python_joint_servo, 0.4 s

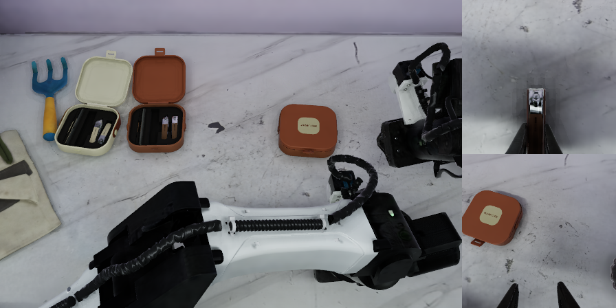R joints 4 82 47 -16 -7 -9, 368 -259 108, 61 16 -78, 25 -97 0, 38. L joints -75 143 122 -65 -30 -80, 206 -154 37, 50 7 -87, 11 -99 -1, 17. Camera -119 -3 724, 59 1 -80, 1 -100 -1
right.servo_j([0.063, 1.429, 0.819, -0.275, -0.122, -0.149])
right.gripper.move(0.038)
left.servo_j([-1.309, 2.499, 2.127, -1.136, -0.522, -1.401])
left.gripper.move(0.017)

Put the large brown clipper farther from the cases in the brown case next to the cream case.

right.gripper.move(0.039)
left.servo_j([-1.082, 2.190, 1.747, -0.966, -0.502, -1.111])
left.gripper.move(0.011)
